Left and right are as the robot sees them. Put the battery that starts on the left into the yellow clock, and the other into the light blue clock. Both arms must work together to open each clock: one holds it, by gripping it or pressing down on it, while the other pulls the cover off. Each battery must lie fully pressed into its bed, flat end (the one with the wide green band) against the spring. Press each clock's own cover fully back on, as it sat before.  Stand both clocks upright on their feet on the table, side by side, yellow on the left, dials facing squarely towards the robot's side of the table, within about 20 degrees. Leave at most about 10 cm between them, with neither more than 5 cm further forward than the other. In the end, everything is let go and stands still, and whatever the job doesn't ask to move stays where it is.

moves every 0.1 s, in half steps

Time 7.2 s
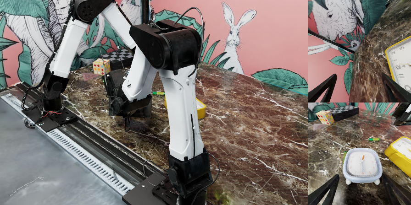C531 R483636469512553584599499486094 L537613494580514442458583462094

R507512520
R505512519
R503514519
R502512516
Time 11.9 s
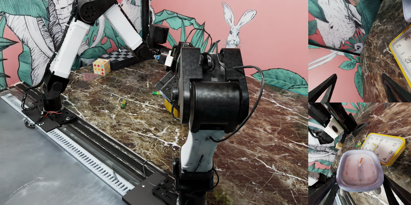C531 R516616454480550585567570474091 L538611494579509439474595481094

R527462503513490536490 L497504492517512481500
R534454506515492537490 L495506491512508488500
R531448509517488542490 L494506493507506494500
R530446511518492534490 L496506494503506497500
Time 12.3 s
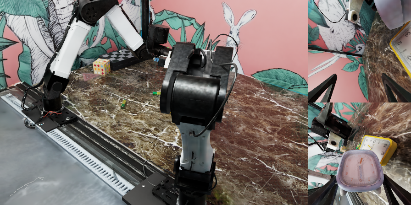C531 R526616453474546585550582471091 L539611493578508438480597487094

R541436516520492535490 L496506494503506499500
R540428517524490536490 L496506494
R535434519523490527490 L495508496
R539436521522492529490 L497510497
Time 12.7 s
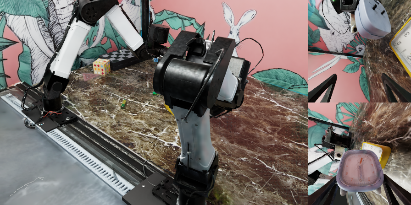C531 R535613454468539586532590471091 L538610493577508436481598489094

R537436525524490534490 L498508499
R547442538524494541490 L498508499
R548448547523496543490
R527454559525494539490
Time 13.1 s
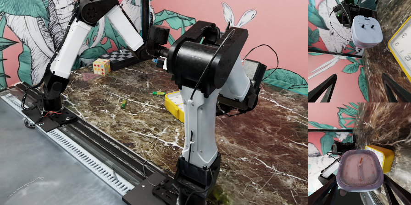C531 R543612458462530588508595471091 L538611493576508436480597488094

R514456563524494534490
R508454558526496526490
R503452554525496517490
R497450547526496511490
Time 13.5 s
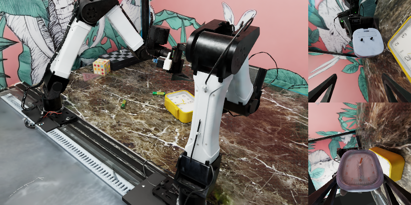C531 R546614466459521589489596473091 L538611493576508436480597488094

R495454541525496508490
R494458534522496505490
R496462531521496502490
R494462528519496502490
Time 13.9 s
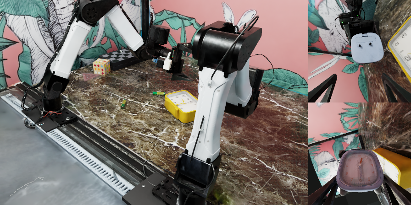C531 R546614470458516590482595475091 L538611493576508436480597488094

R494464528519498502490
R495468526517498501490
R495468522516498498490
R497466516518498494490
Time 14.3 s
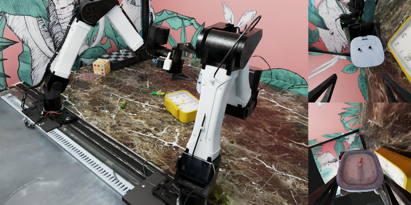C531 R546614472457513590478594476091 L538611493576508436480597488094

R496466514517498492490
R497468512517498492490
R495470511515498491490
R495472511515498491490
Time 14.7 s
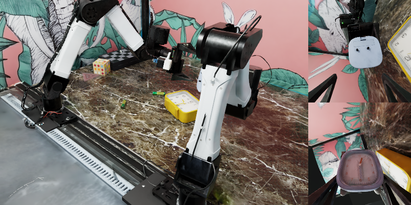C531 R546612473457511590478595478091 L538611493576508436480597488094

R496474509512500492490
R499480506509500493490
R501488503506502496490
R504494502
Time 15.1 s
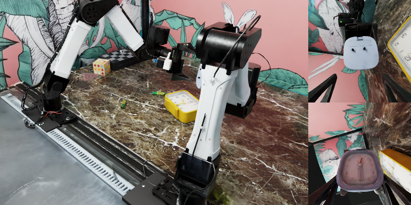C531 R545610474457508590481596482091 L538611493576508436480597488094

hold
hold
hold
hold
L508502491498500499500
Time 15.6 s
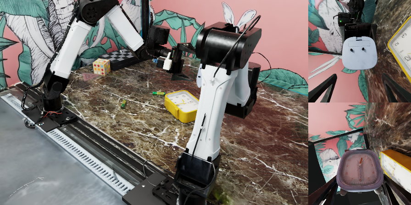C531 R545609474457508590481597483091 L538611493576508436480597488094

L516502483496502498500
L524504475494504498500
L528504471493504497500
L525494478495504496500
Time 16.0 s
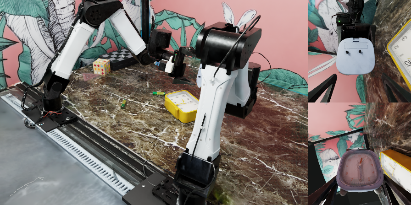C531 R545609474457508590481597483091 L540614490575507434478596485094

L521486481
L519480486501500494500
L520482485502498494500
L520486483
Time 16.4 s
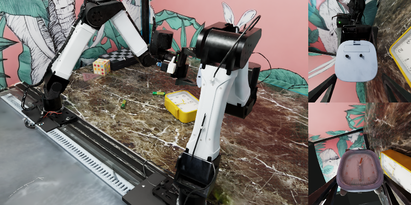C531 R545609474457508590481597483091 L542613487574506433479596484094

L520488483
L520488485
L518490488
L515492491
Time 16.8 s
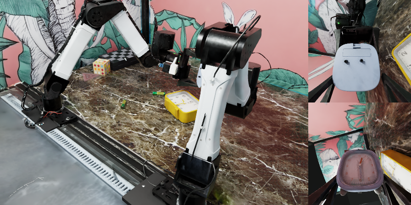C531 R546609474457508590481597483091 L543613485574506433479597485094

L512492497
L511492496
L510492498
L510492498
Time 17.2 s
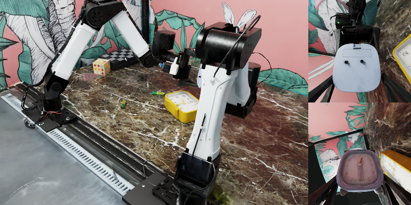C531 R546609474458508590481597483091 L544613485575506434479597485094

L508492497
L505496498501500498493
L502498501501500498493
L502498501501500498486
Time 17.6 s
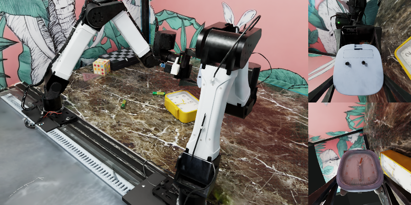C531 R546610474458508590481597483091 L544613484575505434480597485090

L500496500501500498486
L500496500501500498486
L500496500501500498493
L500496500501500498493
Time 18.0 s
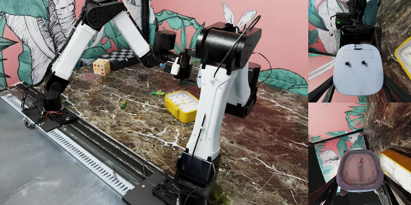C531 R546610474458508590481597483091 L544613484575505434480597485090

L500496500501500498493
hold
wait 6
R498500499500498500514
hold
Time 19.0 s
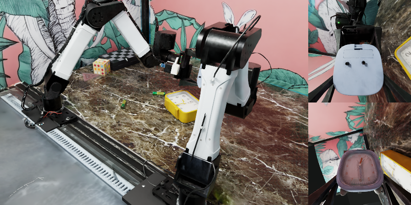C531 R546610474458508590481597483092 L544612484575505434480597485090

hold
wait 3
R501498478
R501494457
R509494434 L494482499500498511490
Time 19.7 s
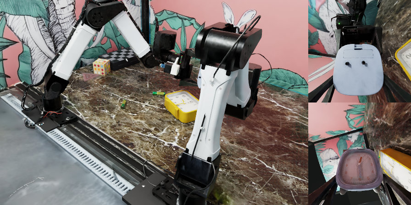C531 R545609471457508590480596482093 L544612482574505433480597485090

R522492423 L486462503498496519490
R522490449 L478442506497494527490
R511488474 L471424501499496528490
R499488493 L470430500499496532490
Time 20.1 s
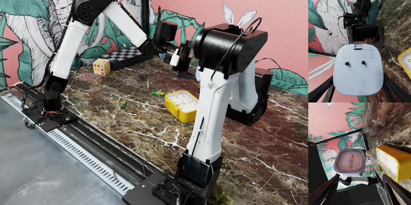C531 R549609463457508590479596482093 L543604482575512434471595485090

R496490498 L468444499497498538490
R491490496504500480500 L462462497494498543490
R483490493506498466500 L457472494494498545490
R475492492507494453495 L447482492494498543490
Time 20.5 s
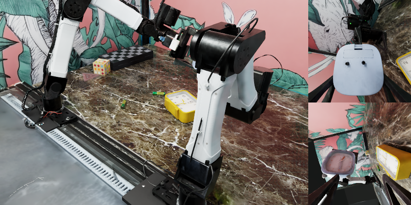C531 R547608462455509589488598484093 L540595482573523436457589483090

R473502493507492449495 L441486490494498543490
R475512493503492447495 L434498487495498541490
R478514495504492445500 L430506485494498539490
R480508496505490443495 L424516485494498539490
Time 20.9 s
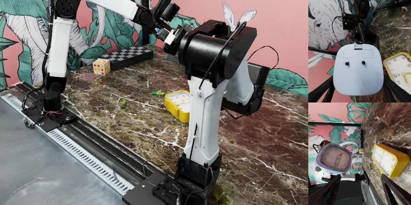C531 R542608459452518586512598487086 L533594481569535437443580481090

R482502497507488442500 L420520483494498539490
R482502497507486442500 L417528482494500539490
R480504496505484443500 L413534480493500541490
R478504495505482443495 L411538479493500541490
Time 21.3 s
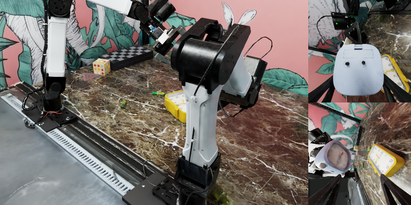C531 R538608458450526583538592493083 L525597479564545438431570480090

R479504493504480445495 L412538477492500540490
R477504492506478446495 L410534477492500540490
R478504491505476448500 L412532477492500538490
R485504494502484460500 L430522481492500529490
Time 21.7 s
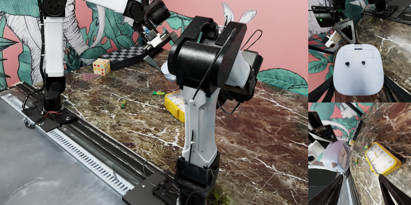C531 R534609457448536577558581502077 L515601477557555438421558479090

R488500493503484462500 L434524482493500527490
R488500493504484465500 L440522483491500527490
R487496494503484467500 L440522483491500527490
R490492498503488473500 L448516484491500520490
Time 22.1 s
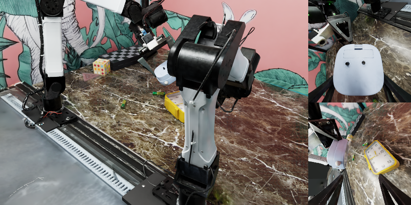C531 R531610456446542573568572509077 L510605476552560439416550477090

R494492498504490476494 L452514484492502518490
R496492498503490477494 L456514486492502518490
R494492499502490479500 L458514486492502518490
R494490499502490479500 L459514484492502518490
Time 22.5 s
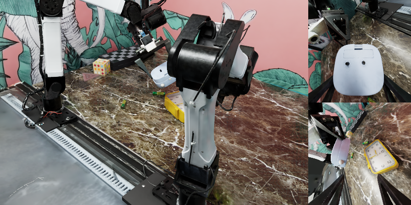C531 R530610455446545571574566514072 L508606476549562439414545477090

R494492499502490479500 L459516484490502518490
R494492499502492479500 L459518484490502518490
R497490501503494484500 L461516483491502516490
R499490502503498488500 L465510485490502513490
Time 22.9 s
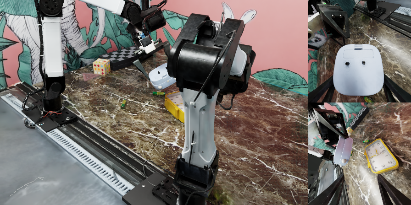C531 R529611455445548569577562518072 L506608475547564439412542476090

R503488503501500492500 L470506485491502511490
R503488503501500494500 L471504486492502509490
R503488503501500494500 L471504486492502509490
R503486503501500494500 L471504486490502509490
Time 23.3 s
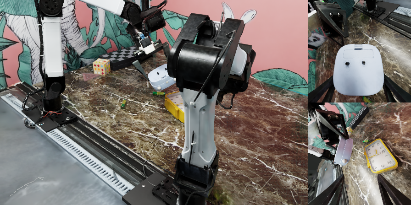C531 R529610455446549569578560518072 L505609475546565439411540476090

R503488503 L475500487491502507490
R500492500 L482494490492502503490
R500498500 L491490492494502499490
L496492494
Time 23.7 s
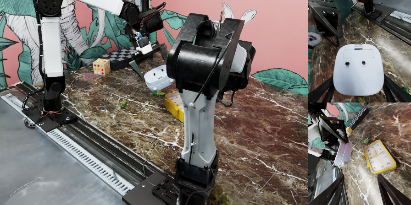C531 R529609455447550569579559518072 L503609474544565438410536475090

L500496496
hold
hold
hold
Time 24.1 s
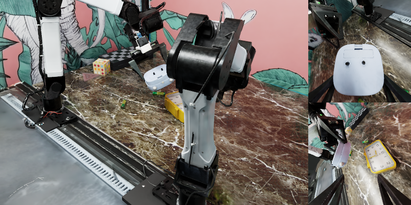C531 R529609455447550569579559518072 L502608474544564436410537475090

hold
hold
R491502496503490488500 L494522499500500511490
R483502495505480478500 L488540497500498520490
R476502490505470467494 L482560497499498528490
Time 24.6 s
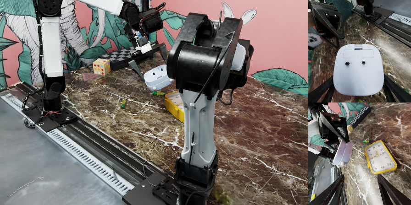C531 R527608455446552567581553524070 L502609473543564436410535475090

R475504487505466463494 L479576498500498535490
R475512483505464463495 L478584499500496539490
R475518478502464464500 L477584499502496540490
R475522478500462465500 L477582499502494540490
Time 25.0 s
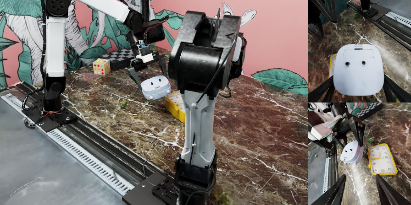C531 R523607454445558560583536542064 L500619473534568435406521473090

R475520478500460465500 L476582496502496542490
R476522479499458467494 L474584495502496542490
R475524476499458467494 L474584495503496543490
R475524476498458469494 L477562497504498532490
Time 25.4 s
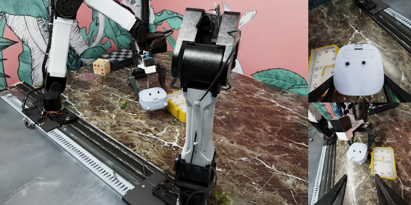C531 R519607453444566550577519560058 L497629473524571434404506471090

R473522476499458471500 L481540498505498524490
R475522476499456471500 L485524500506500518490
R476522475498456473500 L486520498504500515490
R476522475498454473495 L486520498505500513490
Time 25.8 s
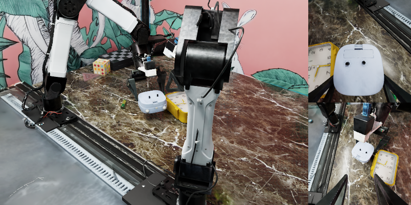C531 R514607451445573541564505577055 L497631473522573435404503471090

R476522475498454475495 L488520497503500512490
R476520475497454477494 L490518498503500512490
R477520473497454477500 L492514499501500509490
R477520473496452479500 L496506500
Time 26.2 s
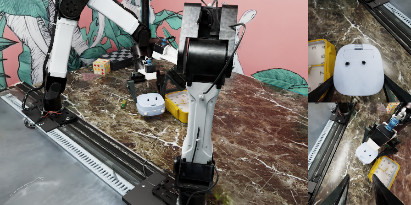C531 R510607450446578531543494590049 L495633472518574436404498471090

R478520471496452479500
R478522471495450481495 L500508500
R478520471494450482495 L502518501
R478520471494450482500 L502522501
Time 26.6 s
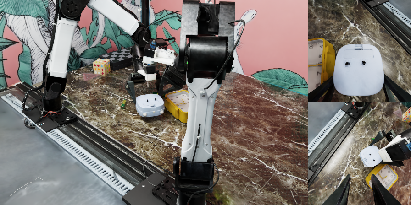C531 R506608449448583520518487598044 L494634472517575436404497471090

R477520468492450483500 L504524502
R477518466492450483500 L506516502
R479518467491450485500 L507510503
R489518469490464489500 L507506503
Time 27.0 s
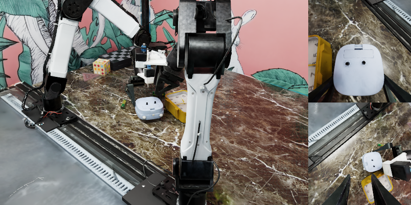C531 R502608447451587510492484598044 L494637472517575435404496471090

R491518470489468491500 L507508503
R491518470488470493500 L506512502
R488516471488468493500 L506514502
R487518470488468493500 L506514502
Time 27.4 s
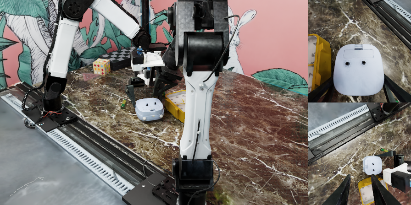C531 R500608446453588504475483595044 L494638472517575435404496471090

R487518470488466493500 L507516503
R487516470488466493500 L506516502
R494516473487476494500 L506512502
R500516474485486496500 L506508502
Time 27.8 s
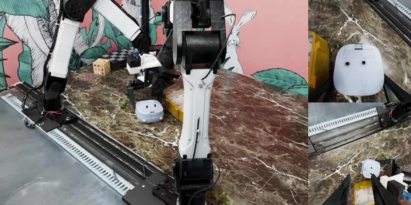C531 R497608445456590498461482590044 L494640472516575435404496471090

R505516474485496496500 L507504503
R504514476484498497500 L507504503
R503514477486500498500 L506504502
R503514477486500498500 L506504502
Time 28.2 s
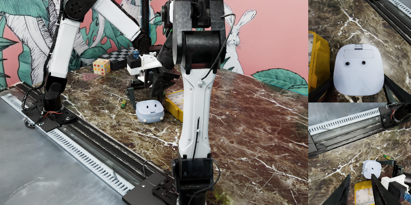C531 R497608444457590496459484590044 L495640472517575436404497471090

R502514481486500498500 L504502502
R502512486489500500500
R502508490492500499500
R501504494
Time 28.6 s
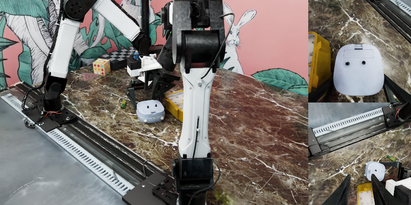C531 R498610443457590492459489590044 L495640472518575436404498471090

R500502496
hold
hold
L500500500500500500514
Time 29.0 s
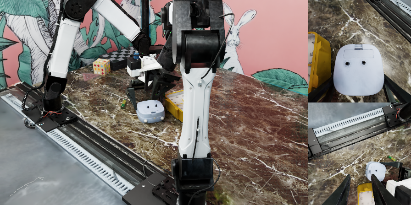C531 R498610442457590491459489590044 L495640472518574436404498471090

L500500500500500500505
hold
hold
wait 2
L493500521
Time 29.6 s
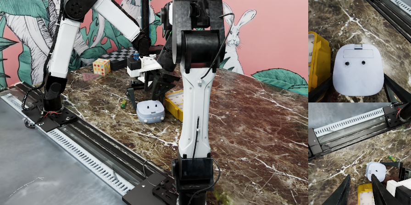C531 R498610442458590491458490590044 L495640472518574436404498471093

L488500543
L482488562
L479472574
L483462556497492507493
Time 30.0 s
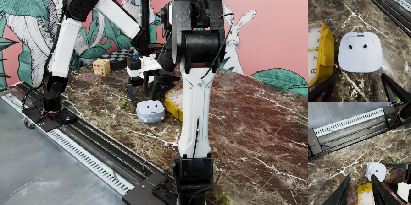C531 R498610442458590491458490590044 L493639482520574436405498468092

L481460535489484519493
R499518523 L479464519484476528486
R499534543 L482462516479468533486
R498550565 L484460517477462534486
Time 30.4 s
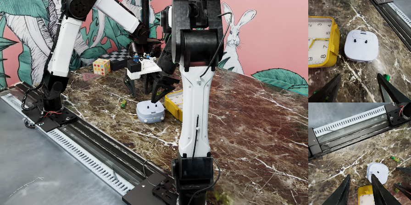C531 R498614444458590487458493591044 L491635486520572434410487459074

R498548580508500501500 L486458518474460535486
R499542589513500501500 L489456515474460535486
R498538591514500502500 L490456513472460534486
R501540590513500501500 L489458506472458534486
